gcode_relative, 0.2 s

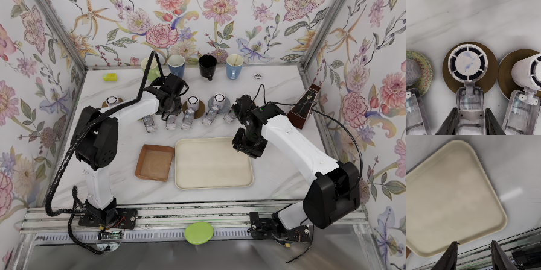R 233 -167 137, 6 4 -100, -40 -91 -6, 39. L 445 135 87, 53 8 -85, 14 -99 -1, 28. Camera -137 -41 878, 50 3 -87, 7 -100 0

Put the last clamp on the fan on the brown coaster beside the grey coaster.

T1 G91 G1 X0.0 Y0.0 Z0.0 A0.0 B0.0 C0.0 S39.7
T2 G91 G1 X0.4 Y-0.6 Z-3.8 A0.0 B-0.1 C0.2 S0.0
